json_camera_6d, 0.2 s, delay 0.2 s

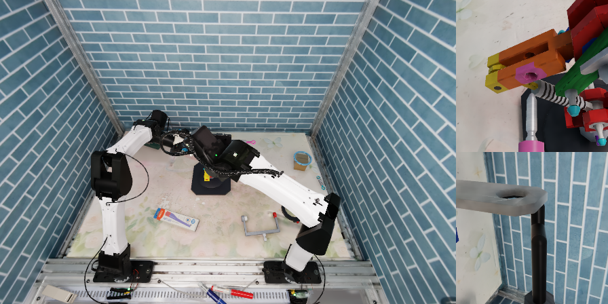R -19 -35 675, 6 -38 92, 3 -92 -38, 10. L -159 -18 915, 85 30 43, -8 89 -45, 12. Camera 861, 1 -65 -76
{"right": {"position": [-0.019, -0.035, 0.675], "rotation": [-0.998, -0.049, 0.041, 0.029, -0.924, -0.382], "gripper": 0.010}, "left": {"position": [-0.159, -0.018, 0.915], "rotation": [0.516, -0.343, -0.785, -0.085, 0.891, -0.446], "gripper": 0.012}}

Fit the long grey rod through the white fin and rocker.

{"right": {"position": [-0.018, -0.035, 0.674], "rotation": [-0.998, -0.050, 0.035, 0.033, -0.924, -0.381], "gripper": 0.000}, "left": {"position": [-0.156, -0.019, 0.912], "rotation": [0.489, -0.364, -0.792, -0.081, 0.886, -0.457], "gripper": 0.000}}
